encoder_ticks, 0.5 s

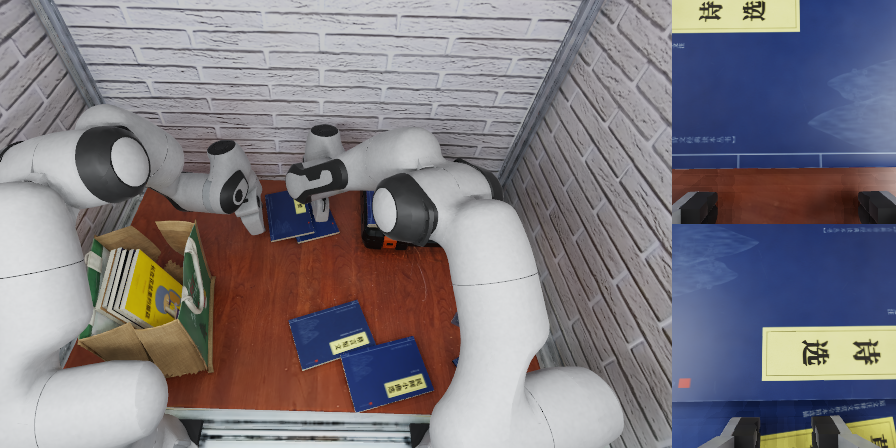R joints 14 56 13 -81 -8 138 -31, 655 11 30, -1 11 -99, 98 22 1, 28. L joints 12 45 -22 -110 11 157 110, 616 172 21, 6 -20 -98, -98 -21 -1, 78. Camera -115 -40 891, 63 -1 -78, 1 -100 3
2209,2687,2199,1126,1960,3616,1700,28,2180,2564,1800,794,2169,3835,3294,78

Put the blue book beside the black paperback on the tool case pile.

2214,2696,2197,1139,1954,3610,1701,30,2171,2586,1805,809,2169,3843,3287,78
